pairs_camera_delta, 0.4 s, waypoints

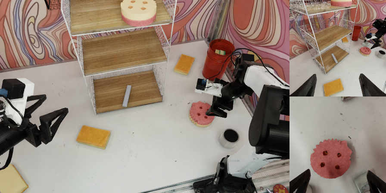R 255 23 838, -37 36 85, 27 -84 47, 94. L -224 22 524, 53 -49 69, 84 44 -33, 73. Camera 789, -1 -59 -81

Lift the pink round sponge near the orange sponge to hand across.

R: position x=-2 y=+18 z=+5 rotation rx=-4.8 ry=-3.7 rz=+1.8 grip=+1 | L: position x=+0 y=+0 z=+0 rotation rx=+0.0 ry=+0.1 rz=+0.1 grip=-1
